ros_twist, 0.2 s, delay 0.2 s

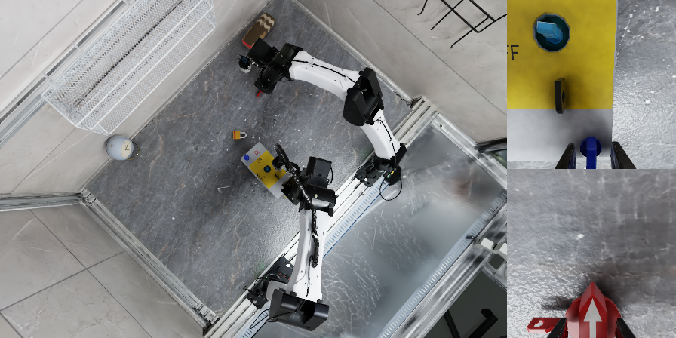R 533 -219 31, 24 8 -97, 27 -96 -1, 37. L 209 -6 124, 26 -1 -97, -5 -100 0, 28. Camera 289 91 928, 5 -5 -100, -73 -68 0

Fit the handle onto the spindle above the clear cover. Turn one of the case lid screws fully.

right_twist: {linear: {x: 0.002, y: 0.000, z: 0.001}, angular: {x: 0.00, y: 0.00, z: 0.00}}
right_gripper: {position: 0.000}
left_twist: {linear: {x: -0.005, y: 0.005, z: 0.000}, angular: {x: 0.00, y: 0.00, z: 0.00}}
left_gripper: {position: 0.000}
